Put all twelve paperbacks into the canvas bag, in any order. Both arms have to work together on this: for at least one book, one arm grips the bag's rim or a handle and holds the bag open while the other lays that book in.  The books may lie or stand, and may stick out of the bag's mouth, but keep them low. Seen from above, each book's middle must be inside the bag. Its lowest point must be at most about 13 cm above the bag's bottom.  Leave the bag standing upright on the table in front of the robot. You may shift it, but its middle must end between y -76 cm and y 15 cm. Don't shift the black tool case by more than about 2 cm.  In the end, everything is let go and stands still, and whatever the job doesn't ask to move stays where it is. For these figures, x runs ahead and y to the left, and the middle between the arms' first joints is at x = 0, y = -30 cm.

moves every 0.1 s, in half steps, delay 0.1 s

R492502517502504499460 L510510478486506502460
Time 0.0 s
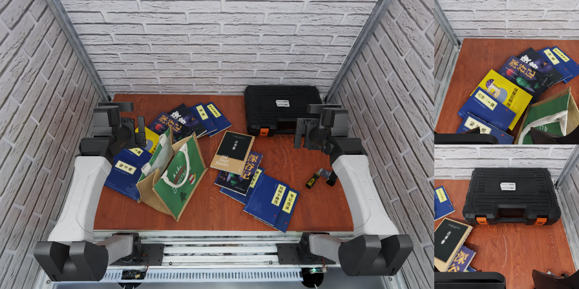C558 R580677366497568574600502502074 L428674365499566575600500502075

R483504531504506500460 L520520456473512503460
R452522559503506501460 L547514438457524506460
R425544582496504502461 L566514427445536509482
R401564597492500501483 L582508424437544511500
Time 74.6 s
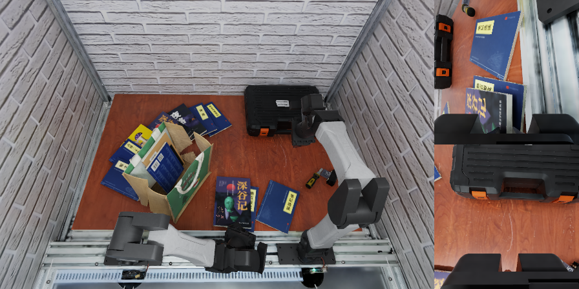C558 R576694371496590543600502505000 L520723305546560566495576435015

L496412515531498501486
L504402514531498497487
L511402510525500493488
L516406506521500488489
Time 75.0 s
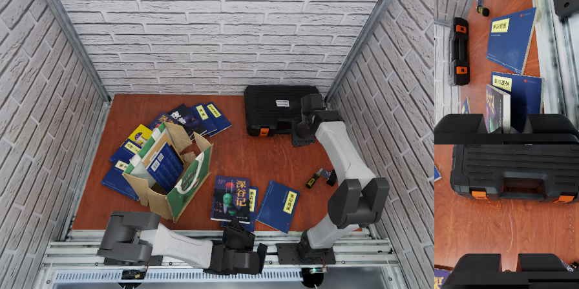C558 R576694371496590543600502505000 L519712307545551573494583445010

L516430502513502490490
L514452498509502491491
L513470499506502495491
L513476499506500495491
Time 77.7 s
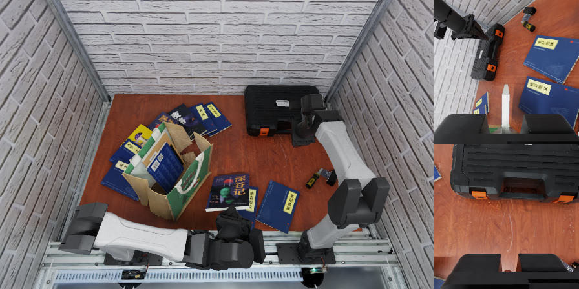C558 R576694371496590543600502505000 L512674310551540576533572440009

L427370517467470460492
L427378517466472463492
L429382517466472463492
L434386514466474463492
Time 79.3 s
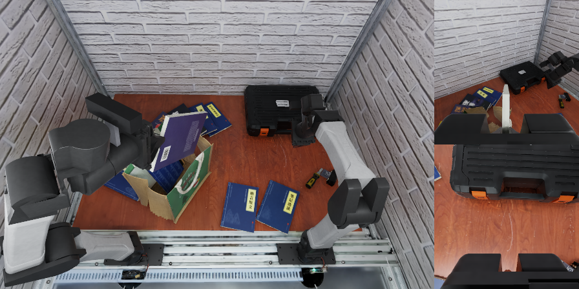C558 R576694371496590542600502505000 L463612327546531583588497452009

L495530518483524501492
L500532520482522499492
L495528522484518498492
L493522523488512497492
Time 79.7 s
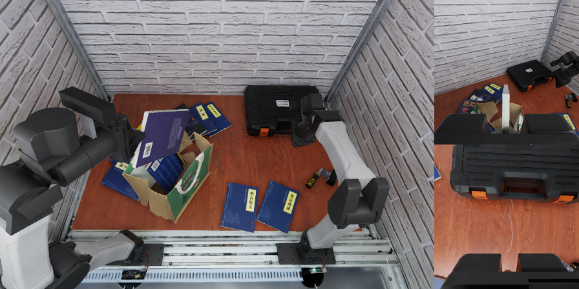C558 R576694371496590542600502505000 L454613330543535583590495456009

L494518527490506498492
L512514521490510498492
L523514516491512495492
L526512515491512495492
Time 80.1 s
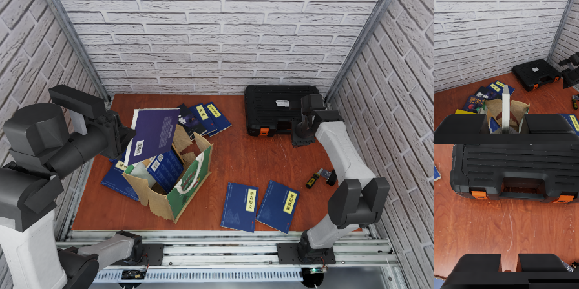C558 R576694371496590542600502505000 L452614332541536584590495458009

L524510514493510494492
L522510514493510494492
L522510514493510494492
L520510515494508496492
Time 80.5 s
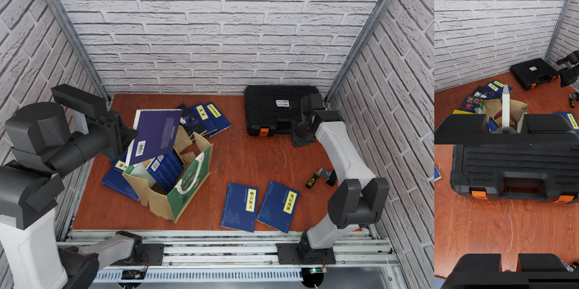C558 R576694371496590542600502505000 L453614331543536582589494456009

L515508513495506498492
L509504511
L504498505
L502494499
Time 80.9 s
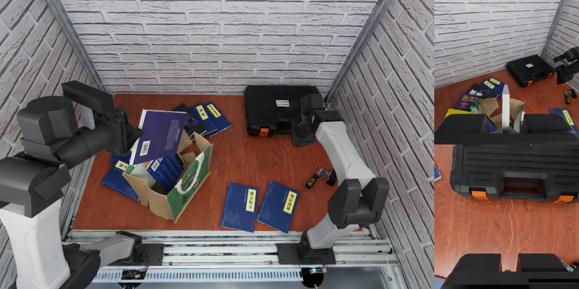C558 R576694371496590542600502505000 L454617333546540580588492453009

L499492498
L499492498
L499494498
L499494498
L497494499
L497496497
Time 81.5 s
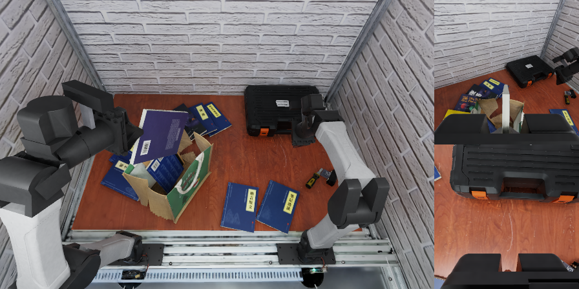C558 R576694371496590542600502505000 L455616333546539580588492453009

L497496497
L499498498
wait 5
L499520498491500504492
L499540494481502506492
L502576499465504511492
L506614504450508516492
L514644522436512518492
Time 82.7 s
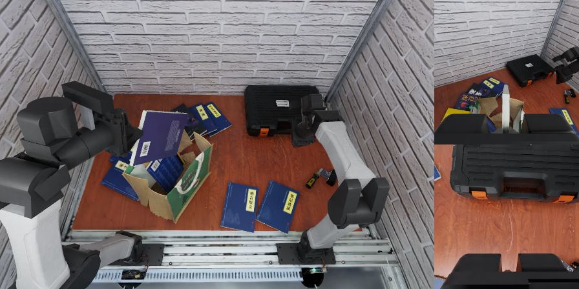C558 R576694371496590542600502505000 L455622334545547576588490454009

L521656532431514518492
L521654543432514515492
L521652547436514513492
L514640542446514511492
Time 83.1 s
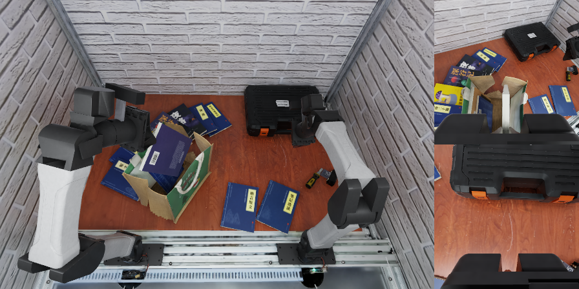C558 R576694371496590542600502505000 L458643343543570557587483455009

L510630537452516510492
L504620538462514508492
L496614541469512509492
L487606534475512509492
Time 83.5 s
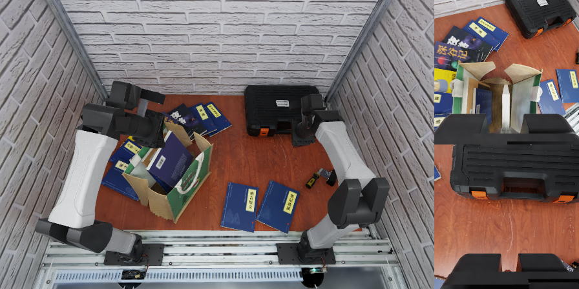C558 R576694371496590542600502505000 L458661351540582541587479455009

L483598530480510509492
L477590521482508508492
L476586515481508506492
L479572503480506504492
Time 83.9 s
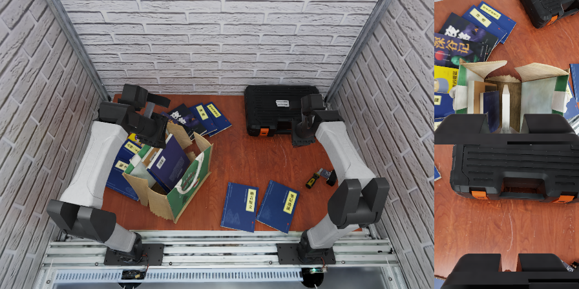C558 R576694371496590542600502505000 L455675357537586535587481455009

L485560491478506505492
L493544484481506502492
L497532477481504502492
L496528476483504501492
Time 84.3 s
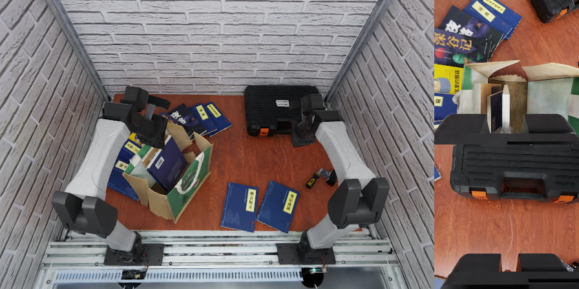C558 R576694371496590542600502505000 L454678359537587534587481455009

L496528476483504501492
L496528476483504501492
L496528476483504501492
L497524477483504501492
L497518479486502502492
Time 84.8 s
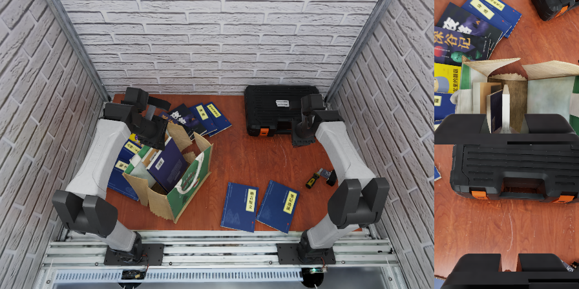C558 R576694371496590542600502505000 L453680358537588531587480454009

L498510481489502500492
L500502485494500501492
L500498491
L501498497
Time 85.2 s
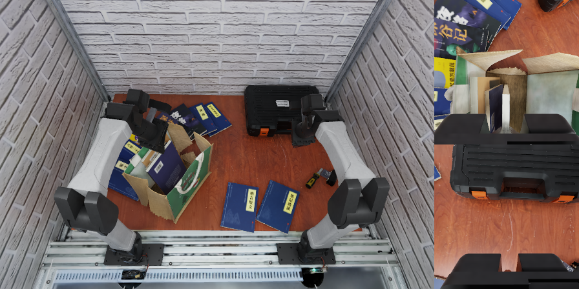C558 R576694371496590542600502505000 L453682356536589526586479454009

hold
L503496501
L503496501
L503496501
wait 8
R482506499499486498500 L499498503502500499514
R463510497501474497500 L499498503502500499514
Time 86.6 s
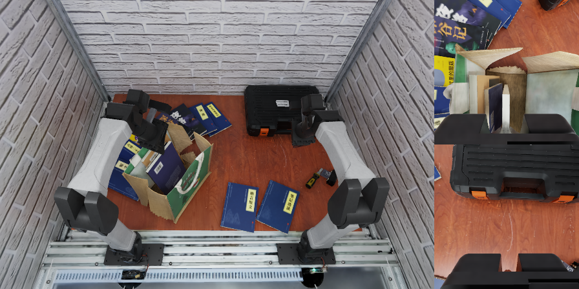C558 R575694371496591542600501507000 L453682356536589526587478455017

R420528483498450496500 L496494500500502500513
R381542470496432495500 L490492498
R353550460496418495500 L488484497498502501500
R345550457497412497500 L486482493495502502500
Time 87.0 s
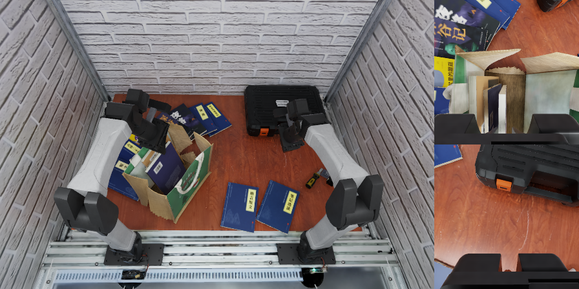C558 R557701364485593534592500540000 L453679356537589527586478455021

R347552461498410496500 L483460490498502501500
R348558463497412497500 L482446488503502501500
R355570470497418497500 L497436484515506504500
R361578474497426497500 L515430476525512506500
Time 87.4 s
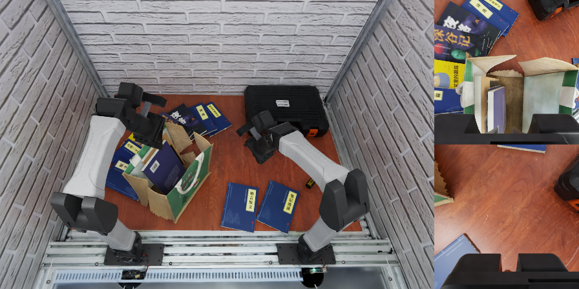C558 R533709357474594522565500576000 L452669356539586533586479453021

R400582488499448498500 L559450461530528513540
R432586500503466501500 L594462451533540520540
R470574502500484500500 L624486449533548525537
R495564498497492497500 L633508454530548528515
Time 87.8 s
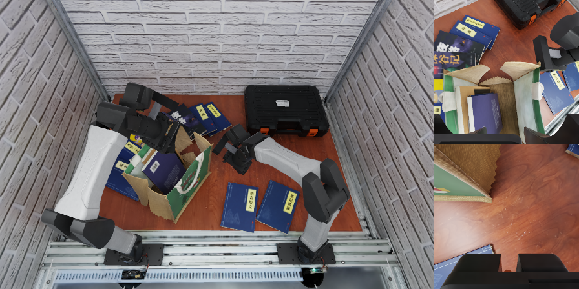C558 R524721354472595515550501587000 L471661345545582537570494429069

R498542501 L636528461529546526500
R497524503 L638532465533544525500
R494514505 L630558462533540520500
R495514504 L623582456532538518500
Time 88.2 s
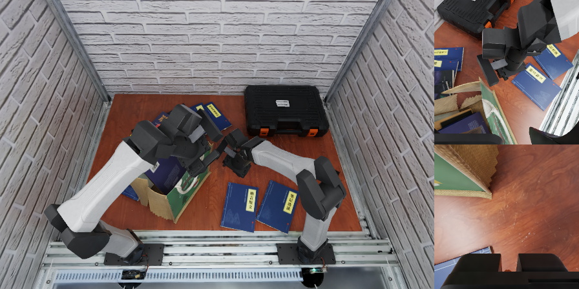C558 R524723354472595515550501587000 L496666331550580532544509410071

R496514502 L605612446530536519500
R498514501 L598616439531536515500
R498514501 L596614435532538512500
R499510498 L597612433533540510500
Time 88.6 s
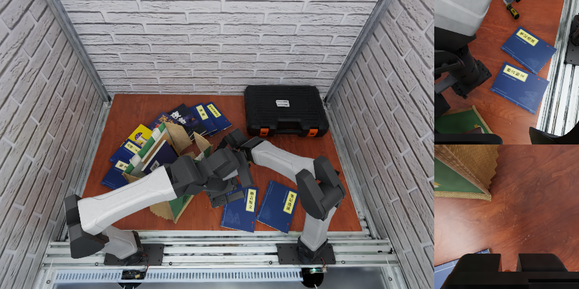C558 R523725354472595514549501587000 L510685315549583527518520404071

R499506498 L595612434532540512500
L588622432527538516500
L559606450522528519500
L531586466517520519500
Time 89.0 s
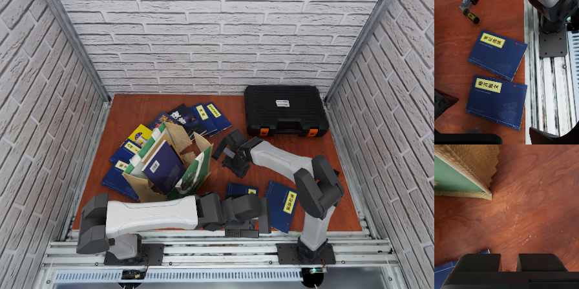C558 R523725354472595514548502587000 L523702300549585522495528404071

L512550492514510511500
L503530512512504508500
L497522519511500506500
L494524516510500509500
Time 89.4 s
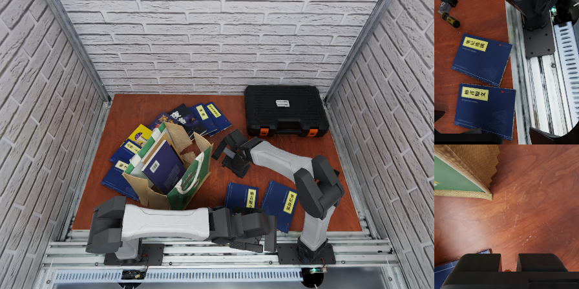C558 R523725354472595514548502587000 L525704298549584522492530405071

L492524517510500509500
L491524515509500509500
L490524513507500510500
L492516508505500506500
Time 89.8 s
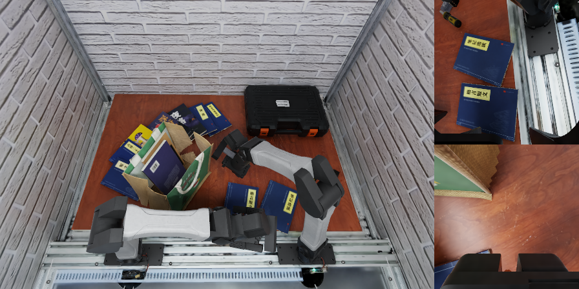C558 R523725354472595514548502587000 L524706299546585525490533406071

L496508506
hold
L503496501
hold
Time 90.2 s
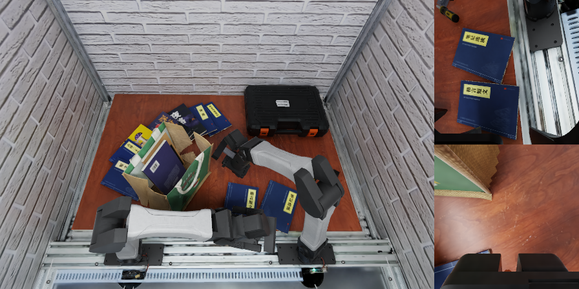C558 R523725354472595514548501587000 L523707300545585526490534406071

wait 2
R497504503503500501500
R495510509
R497520508
R497526508
R499528503
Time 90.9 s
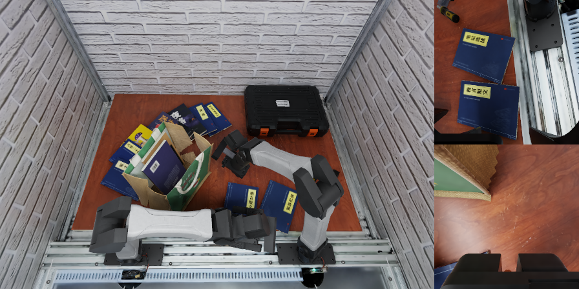C558 R523727354472595514548501588000 L523707300545585526490534406071

R499526503
R497520499
R497516497
R495510489
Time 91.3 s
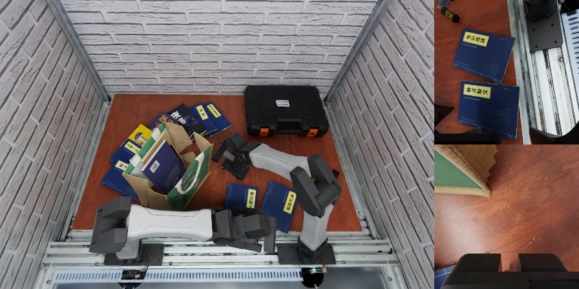C558 R524731353472595514548501587000 L523707300545585526490534406071

R493504484500500500500
R485498476503498501500
R479496468
R473496455499496503500
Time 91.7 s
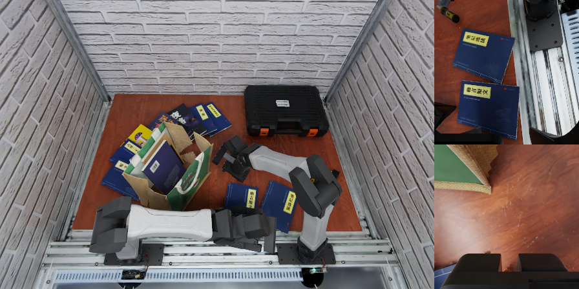C558 R523732352474595516547498588000 L523707300545585526490534406071

R468498444495494502500
R475498439492494501500
R481496438490494502500
R496484447485496500500
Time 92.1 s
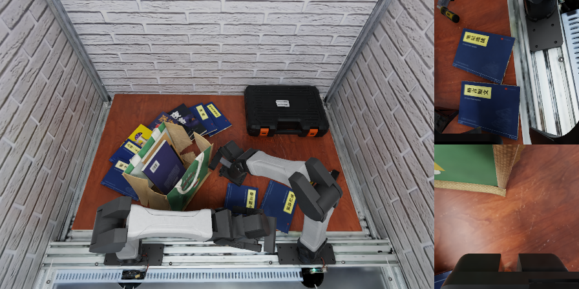C558 R520732347474595517544497590000 L523707300545585526490534406071

R508472455481498497500
R516440471483500497500
R517410484488500497500
R500398504498502505500
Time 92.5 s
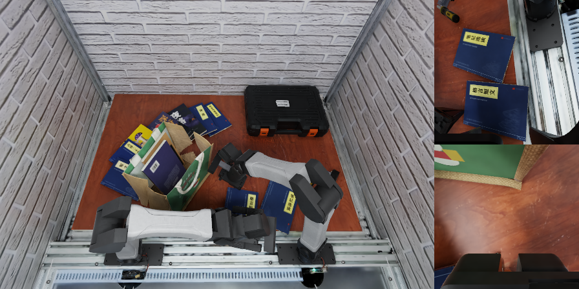C558 R521729343476597509543502590000 L523707300545585526490534406071

R488400518508502512500
R492430517509502509500
R497456508504500505500
R501472502
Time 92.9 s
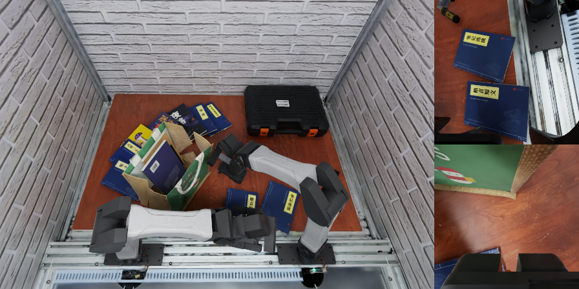C558 R520720345473596511543502590000 L523707300546585526490534406071

R502474504
R498474505
R497472508504500505500
R495474509504500505500
